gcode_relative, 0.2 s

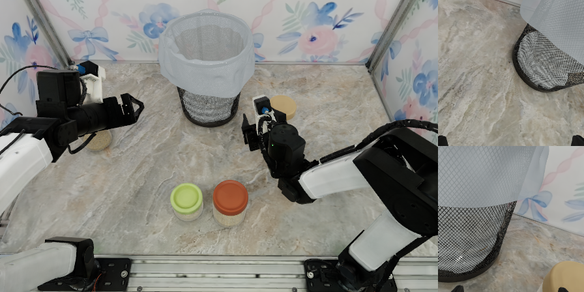R 373 -105 143, 97 21 -13, 23 -95 20, 67. L 342 233 193, 74 -34 -58, -11 -91 39, 94. Camera -121 -1 714, 56 0 -83, 1 -100 0

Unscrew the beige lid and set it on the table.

T1 G91 G1 X-3.3 Y-7.1 Z3.7 A1.6 B-0.9 C-2.3 S66.9
T2 G91 G1 X0.5 Y0.9 Z1.0 A-0.1 B-0.2 C0.1 S93.6
